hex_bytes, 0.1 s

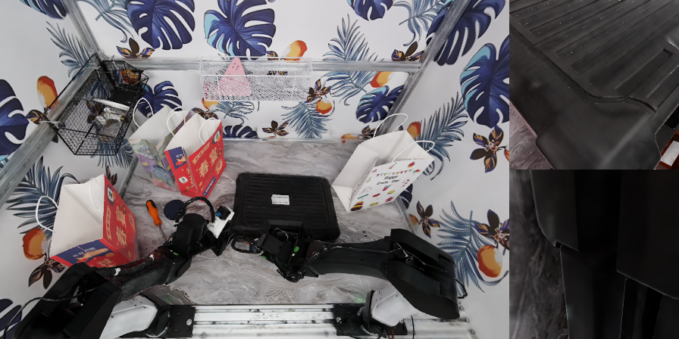R 115 766 303, 5 76 65, 4 -65 76, 28. L -65 734 327, 66 51 55, 68 -10 -73, 37. Camera 808, 1 78 63, 100 -2 0

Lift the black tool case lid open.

800800800800800800FFF8927EF7D37D97DB7669DC
